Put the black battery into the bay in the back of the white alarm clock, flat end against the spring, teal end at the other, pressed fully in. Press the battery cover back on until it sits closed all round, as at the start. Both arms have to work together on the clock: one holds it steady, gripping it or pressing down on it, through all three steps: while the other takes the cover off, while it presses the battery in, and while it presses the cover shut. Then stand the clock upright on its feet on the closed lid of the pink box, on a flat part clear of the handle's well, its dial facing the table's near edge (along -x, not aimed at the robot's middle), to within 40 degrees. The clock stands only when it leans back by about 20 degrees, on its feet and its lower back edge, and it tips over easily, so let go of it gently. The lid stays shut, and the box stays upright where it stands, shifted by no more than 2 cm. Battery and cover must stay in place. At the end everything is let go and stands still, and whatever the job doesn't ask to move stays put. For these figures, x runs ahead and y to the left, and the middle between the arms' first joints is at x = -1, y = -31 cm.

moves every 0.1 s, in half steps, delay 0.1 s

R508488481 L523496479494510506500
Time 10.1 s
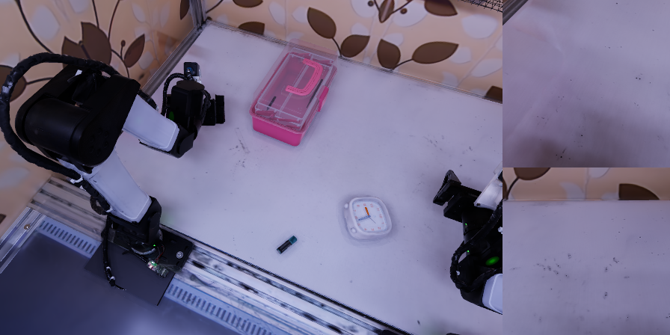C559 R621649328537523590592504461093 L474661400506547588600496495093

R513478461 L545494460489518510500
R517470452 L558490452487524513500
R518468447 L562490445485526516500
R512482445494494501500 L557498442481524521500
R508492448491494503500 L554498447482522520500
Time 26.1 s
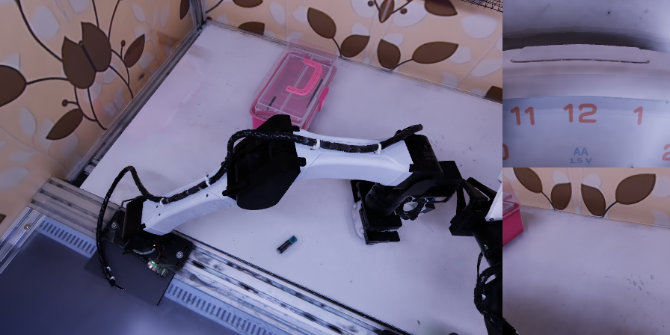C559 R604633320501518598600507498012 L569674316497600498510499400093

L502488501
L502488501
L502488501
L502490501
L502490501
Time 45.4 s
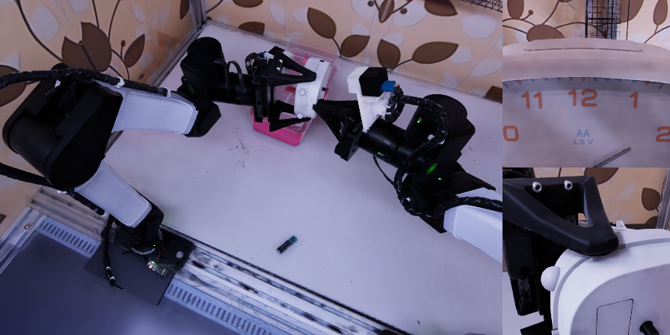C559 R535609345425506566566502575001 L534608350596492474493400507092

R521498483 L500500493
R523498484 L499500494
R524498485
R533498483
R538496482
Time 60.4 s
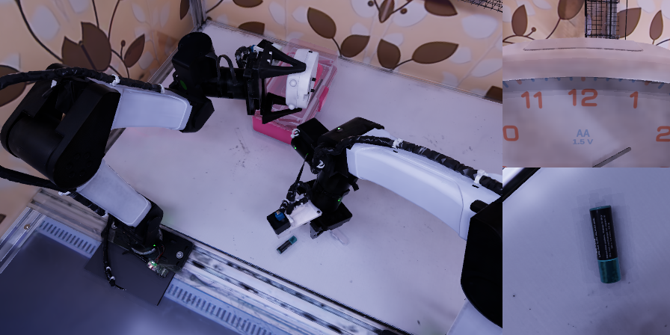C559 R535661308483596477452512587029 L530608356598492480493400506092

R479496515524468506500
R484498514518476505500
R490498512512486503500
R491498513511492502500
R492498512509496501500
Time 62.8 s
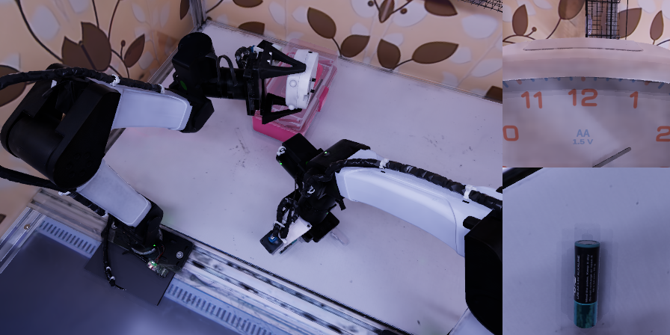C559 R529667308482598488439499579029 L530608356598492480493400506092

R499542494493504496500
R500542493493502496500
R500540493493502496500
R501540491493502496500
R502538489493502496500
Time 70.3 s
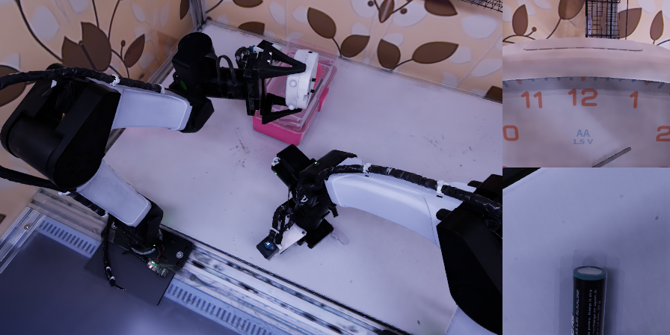C559 R529674307483597485440502580013 L530608356598492480493400506092

R500502500500500500487
R500502500500500500487
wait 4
R503502499500500500514
R503502499500500500509
R501500498498500499507
R499496502
R498496503
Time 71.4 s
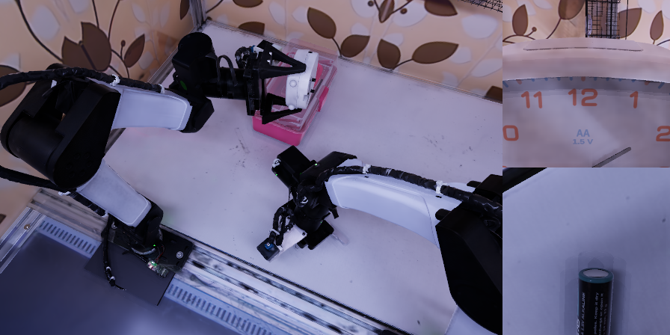C559 R529675306483597485440502580022 L530608356598492480493400506092

R498496503
R498496503
R501494506
R504494505
R505496503
R506498502
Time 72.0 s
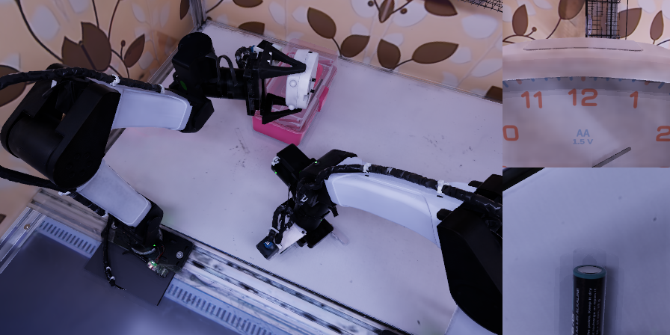C559 R529674307484597485440502580022 L530608356598492480493400506092

R505498503
R502498504
R502500504
R502500504
R502500504
hold
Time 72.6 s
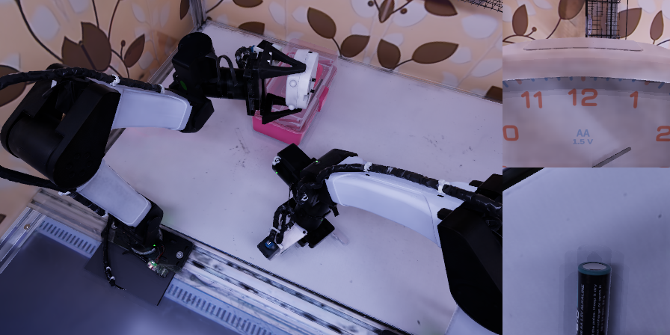C559 R529674307484597484440503580022 L530608356598492480493400506092

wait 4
R498502499
hold
hold
R498502499500500500478
R498502499500500500478
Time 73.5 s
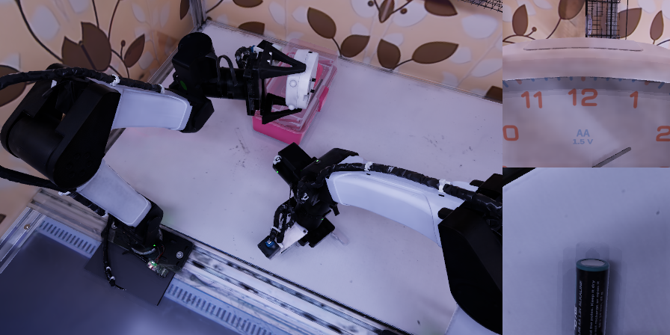C559 R529674307484597484439502579013 L530608356598492480493400506092

R498502499500500500487
R500502500500500500488
R500502500500500500488
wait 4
R502472504499504504490 L501500498
R506442506499506509490 L502500497500502500490
R506418509500510512490 L503500495
R514402519499518523490 L503500495
R519398522498524532490 L503500492500504500490
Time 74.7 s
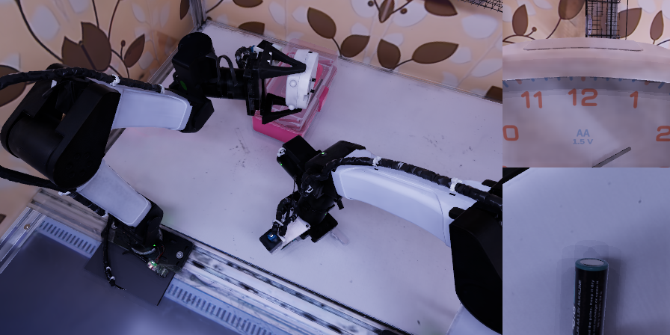C559 R530666310478596485443500582013 L530608356598492480493400506092

R525410524494530539490 L505500489
R524418522494530542490 L506500487
R517422521493530543490 L507500485
R513424520494530546490 L506500487500504500490
R513424520493532548490 L505500489
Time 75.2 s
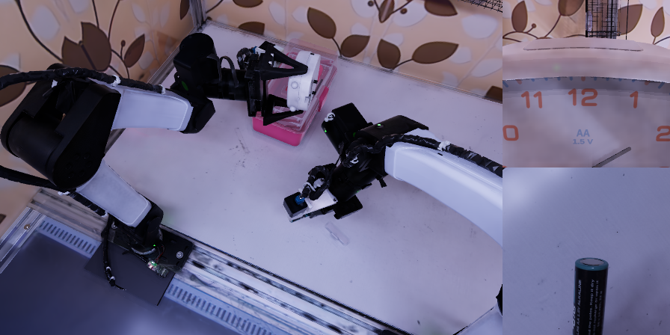C559 R537653317454588491462490592013 L531608354597492479493400506092

R513426520493532548490 L505500489500504500490
R512426522494532549490 L506500487
R512426522494532549490 L506500487500504500490
R512426522493532551490 L506500487
R513424525495532552490 L506500487500504500490
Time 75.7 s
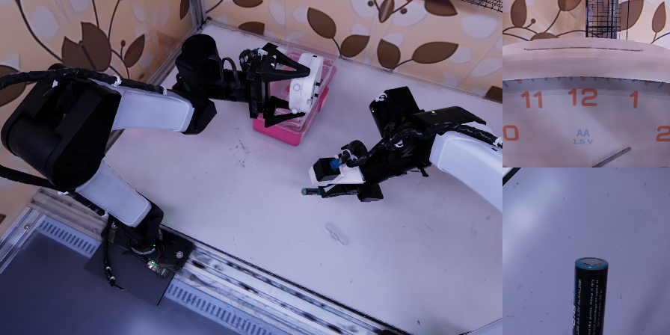C559 R542642323431573500487488598013 L532608353597492477493400506092

R514422526495532552490 L506500487
R513420528496532550490 L506500487500504500490
R515418529498532551490 L505500489
R515418529498532551490 L505500489500504500490
R515416531498532551490 L505500489
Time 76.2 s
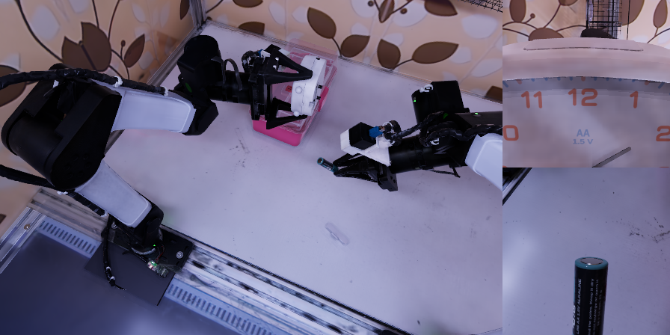C559 R548632329416552516513491599013 L532608351597492475494400506092

R516414534498530551490 L506500487500504500490
R515416536499530549490 L506500487
R513420532502526544490 L505500489500504500490
R509430527504522538490 L504500491
R497438527506516530490 L503500492
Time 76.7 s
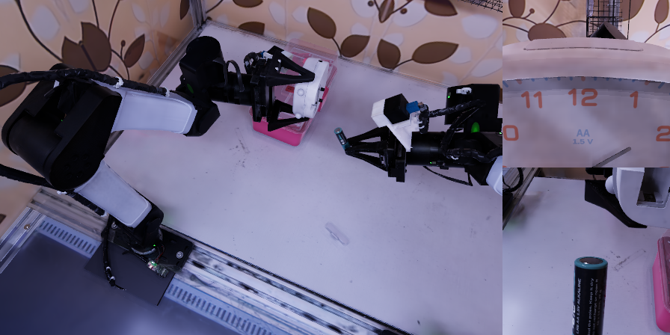C559 R551622335410531532534502594013 L533608350596492474494400506092

R488448526507512522490 L504500491
R485456523508508517490 L504500491
R485462519508508513490 L504500493500504500490
R483470515508506510490 L503500495
R482476512506506509490 L503498495
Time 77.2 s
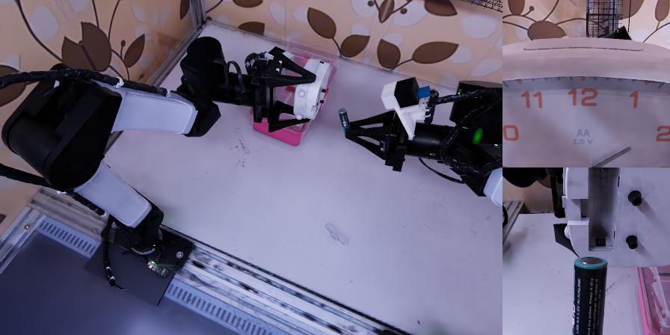C559 R550618339410521538540507592013 L533608349596492473494400507092

R485478516507508507490 L503500495
R487484516507508504490 L503500495
R493486515508508503490 L503498495
R498490511506506502490
R499494509506506502490
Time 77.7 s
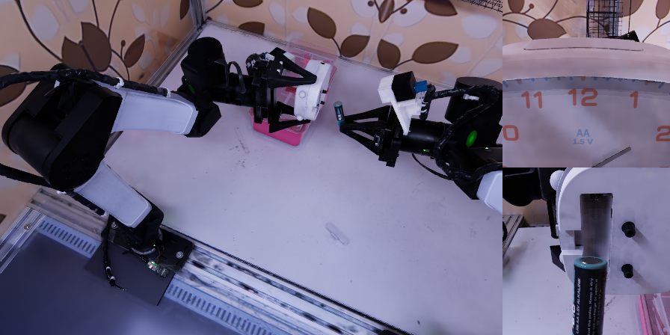C559 R548616340410518539541507591013 L534608348596492472494400507092

R498496506504504501490
R498498506506504499490
R498496503506504499490
R499498502
R500496500
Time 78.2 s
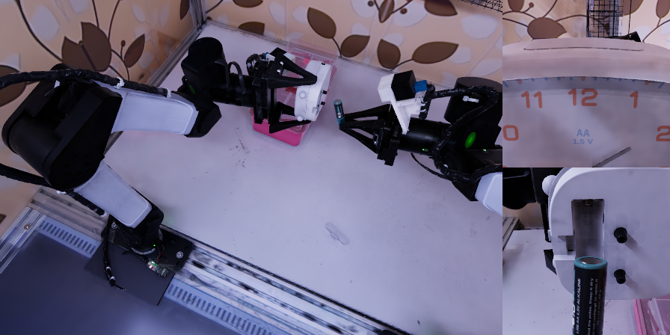C559 R547616341410517541543506590013 L534608348596492472494400507092

R500492500
R500492500
R499492497
R499494497
R499494497
R499494497
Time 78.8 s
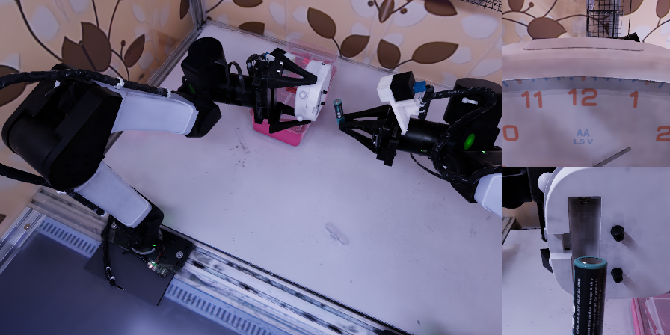C559 R547616341411517542543506590013 L534608348596492472494400507092

R498496499
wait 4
R495500504
R487502508503498499490
R483502511
R483504515
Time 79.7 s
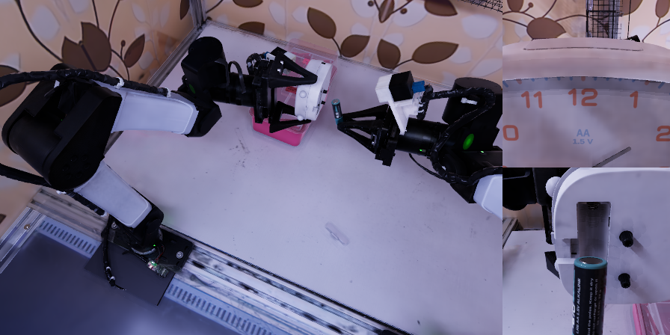C559 R546615341410517541542504591013 L534608348596492472494400506092

R488506518
R489508521501500498490
R488510523
R489508521
R492506519
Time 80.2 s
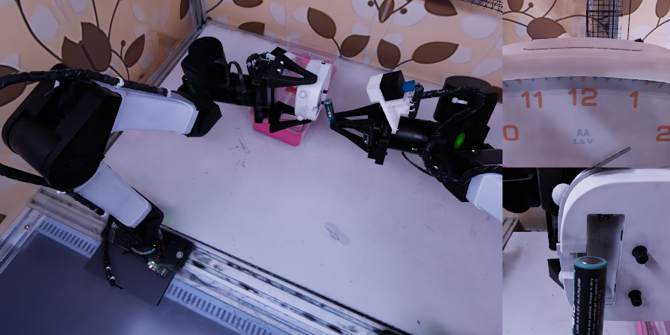C559 R543616342410517540541503591013 L534608348596492472494400507092

R496504517
R499504516
R500504514
R500504514
R500506514
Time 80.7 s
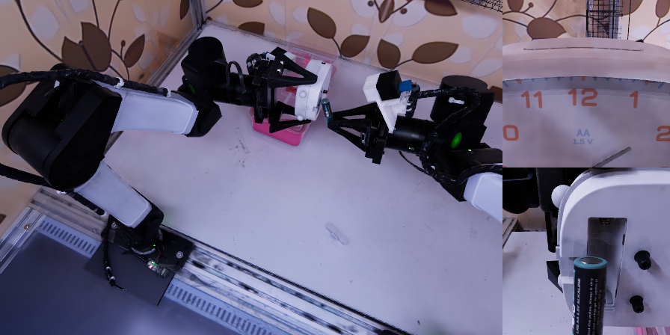C559 R542615342410517540541503591013 L534608348596492472494400507092

R500506512
R500504507
hold
hold
hold
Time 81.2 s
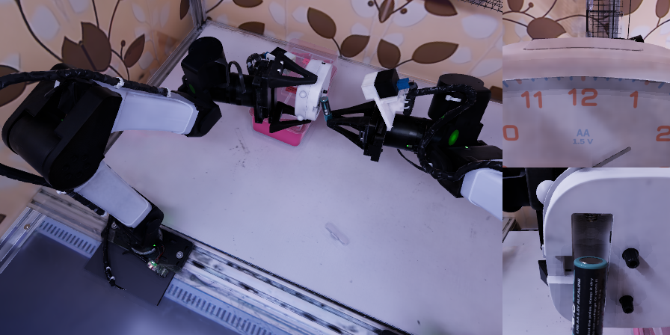C559 R542616344410517541542503591013 L534608348596492472494400507092

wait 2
R497502501
R496504502499498497490
R490504505
R485504505
R482508505
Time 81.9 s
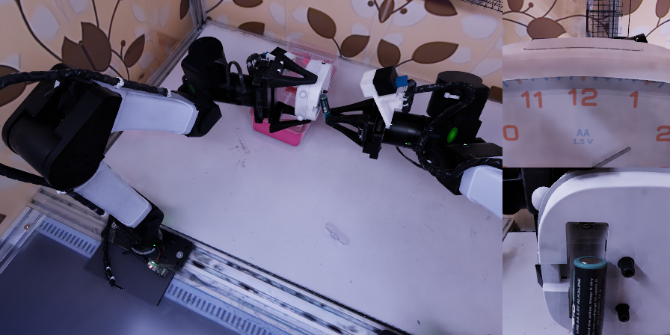C559 R541616345410517540541502591013 L534608348596492472494400507092

R482508505
R488502507
R491494506
R493490503
R494490501
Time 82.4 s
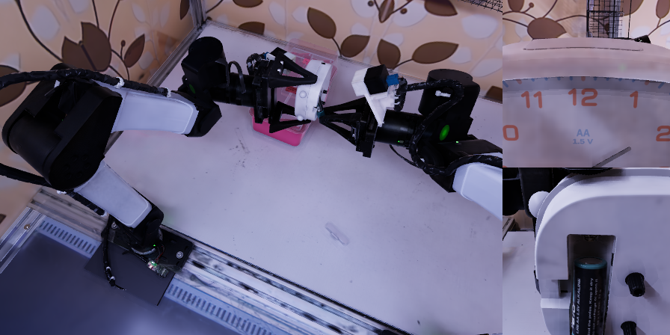C559 R539616346410518540541502591013 L534608349596492472494400507092

R496494499
R497492498
R497490498
R497488498
R497486498
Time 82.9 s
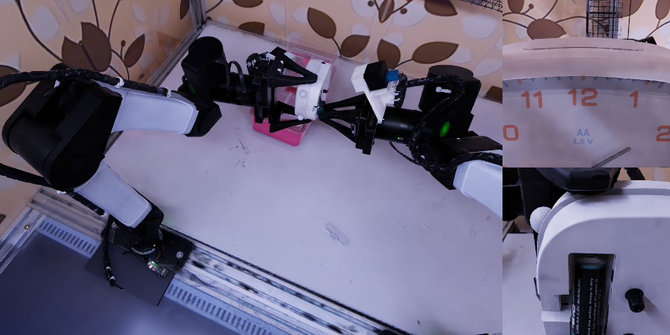C559 R539615346410518540541502591013 L534608349596492473494400507092

R497484498
R497484498
R497484498
R497484498
R497484498
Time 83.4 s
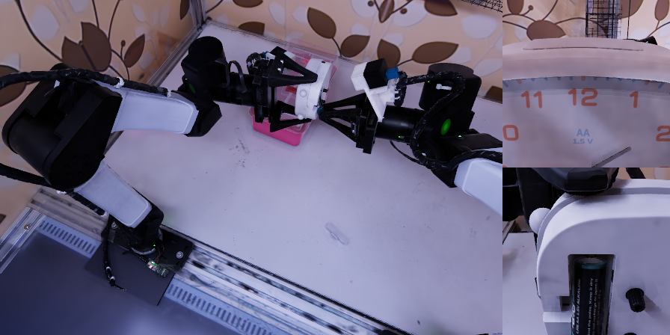C559 R539614346410519540541504591013 L534608349596492473494400507092

R497484498
R497484498
R497486498
R497486498
R497486498
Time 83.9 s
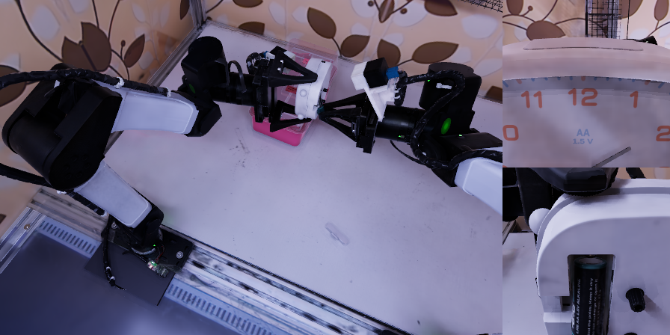C559 R539614346410519539541504591013 L534607349596492473493400506092

R497486498
R497488498 L499504497
R497484498 L499504497
R497482498 L499504497
R496484499505500503490 L499504497
R493484500507500507490 L499506497
R492486502510500511490 L499506497
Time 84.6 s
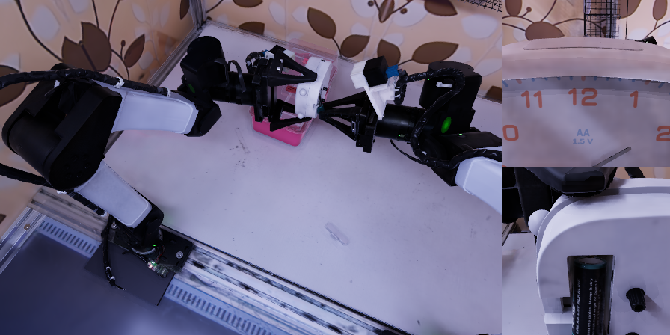C559 R538614346410519540542505591013 L534607349596491473492400505092

R492488502512500515490 L501506496
R490492501514498516490 L502510494
R488494500514498516490 L502512494
R490494501511496512490 L502512494
R491496499509496508490 L502512494
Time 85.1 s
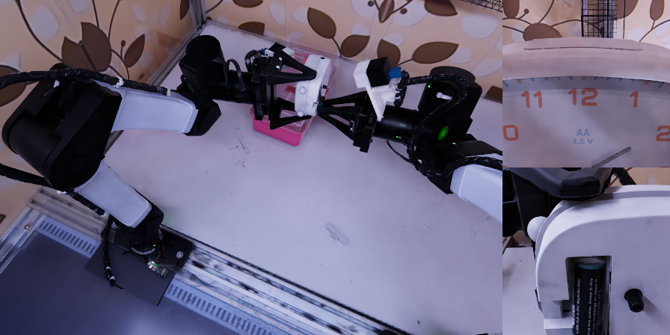C559 R538613347410512542543505590013 L534606350596491473491400505092

R491498499508496505490 L502514494497502505490
R492500497507494504490 L502514494497502505490
R492500497507494504490 L502516494495502504490
R492502497505494503490 L502518494495504504490
R492502497505494503490 L502518494494504506490
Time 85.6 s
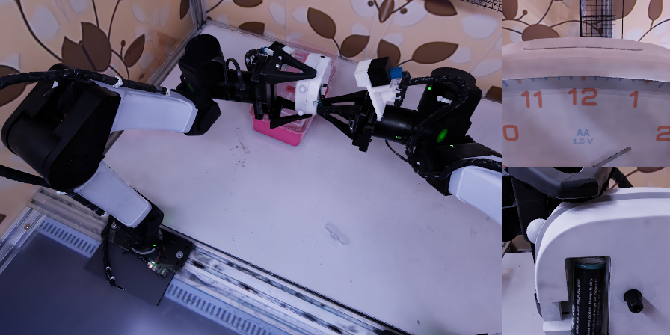C559 R537612347410510542543504590013 L533605350596490474491401504092

R492504497505496503490 L502520494494504506490
R492506497505496503490 L502520494494504506490
R493506496505496503490 L502520494494504506490
R493506496503496502490 L502520494494502506490
R495506497503496502490 L502522494494502506490
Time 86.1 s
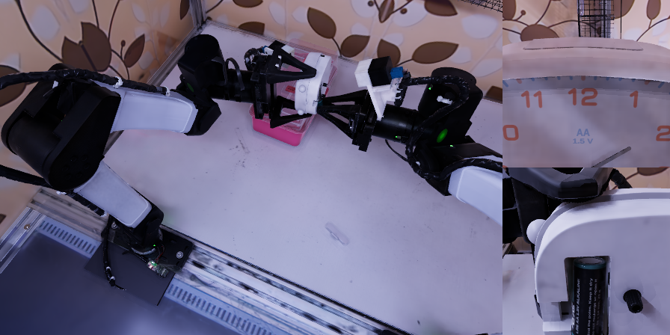C559 R537611347410510542543504590013 L533605350596490474490401503092

R495506497503496502490 L503522495493504507490
R492508497507494504490 L503522495493504507490
R491508499510490507490 L503522495493502507490
R492506502513490506490 L503522495493502507490
R492506502515488507490 L503522495494504506490
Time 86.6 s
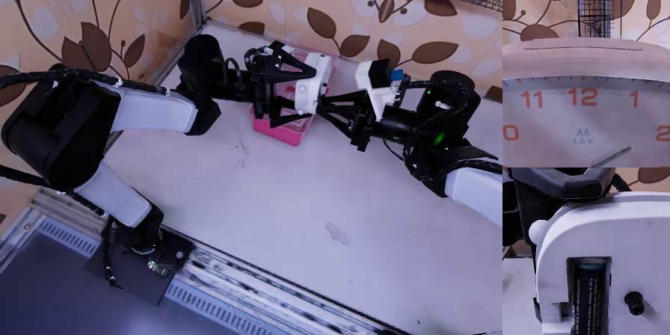C559 R537612348409505541541500591013 L533605350596490474490401503092

R494506498509492504490 L503520492494504506490
R494506498508494503490 L504520491494504506490
R495506497504496501490 L504520491494504506490
R495506497 L505520492493504507490
R495506497 L505520492493504507490
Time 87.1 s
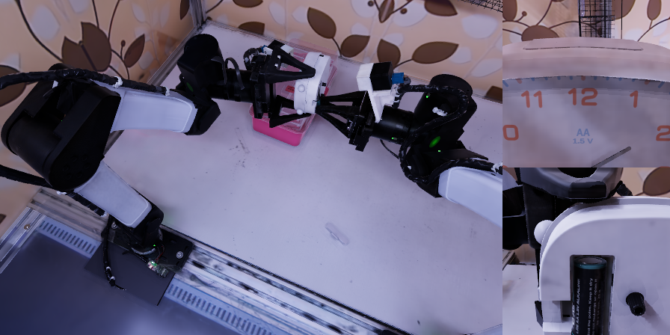C559 R536612348408501539539499592013 L533605350596490474490401503092

R495506497 L505520492493504507490
R495506497 L505520492493504507490
R495506497 L505520492491504506490
R495506497501498498514 L505520492491504506490
R495506497501498498507 L505520492491504506490
R495506497501496498505 L505520492491504506490
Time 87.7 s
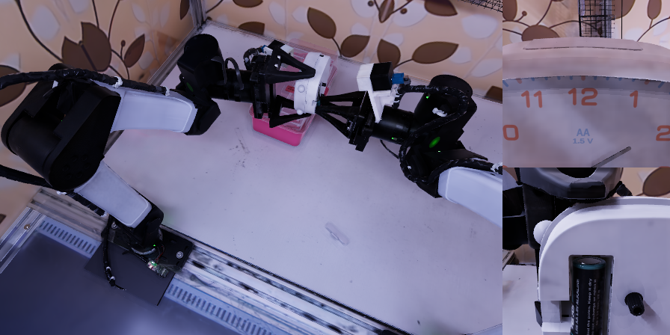C559 R536611348408500538538497592022 L533605350596490474490400503092

R497510498 L505520492493504507490
R497512498 L505520492491504506490
R497512498 L505518492491504506490
R495512497 L505516492494504506490
R501516496 L505516492494502506490
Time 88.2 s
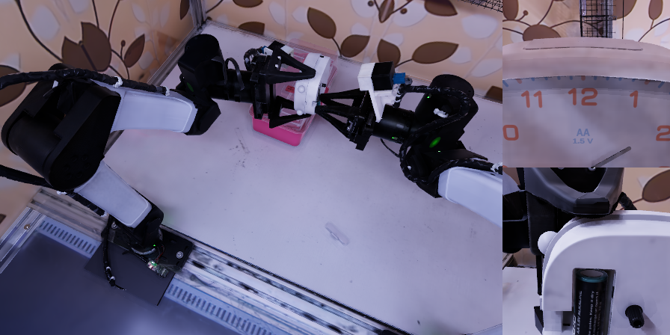C559 R536611348408500539539496592020 L533606350596490474491400503092

R506518494 L504516493494502506490
R511520490 L505516492494504506490
R517524489 L503512492495502504490
R519526489494498498500 L502510494
R522526488494500498500 L501508496
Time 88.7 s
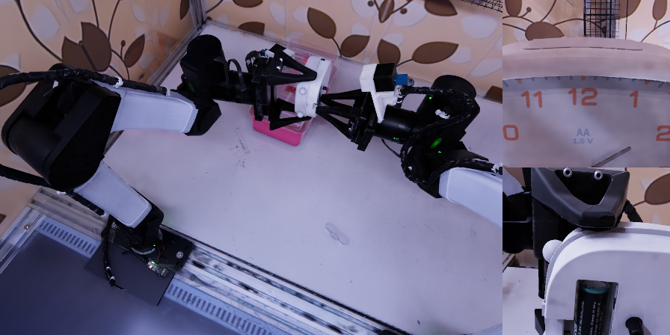C559 R537611347407499537537495593020 L534607349596492473493400506092

R529524488488502500500 L498506499
R534522488486506500500 L499504502
R535518490484506502500 L497502505
R533516490484506502500 L497498508
R535518494484508502500 L498496511502496497490
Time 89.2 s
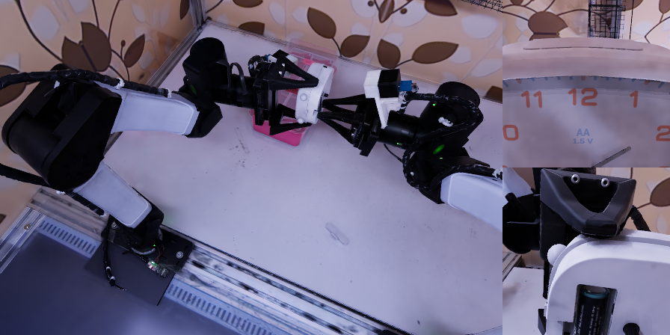C559 R538611345407497536536495593020 L534608347595493470495400508092

R536522492482508502500 L497494512502496497490
R539522492479510503500 L498494511502496497490
R539522495481510504500 L498492506
R534520496483508501500 L498492506
R527522499484506499500 L498494506
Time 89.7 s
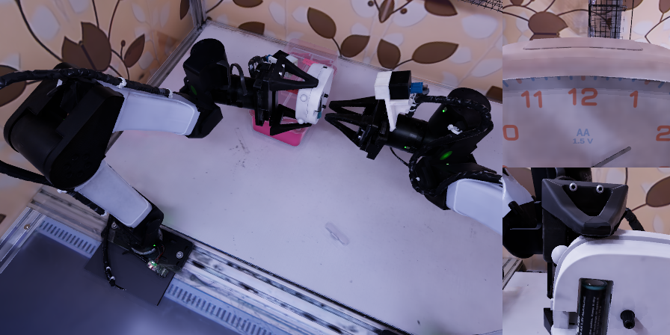C559 R541610343407496538538499593020 L534608347595492470494400507092

R524524499484506499500 L498496506
R523524501484506499500 L499496504
R523526501485506497500 L499498504
R523526501485506497500
R521524501487506498500
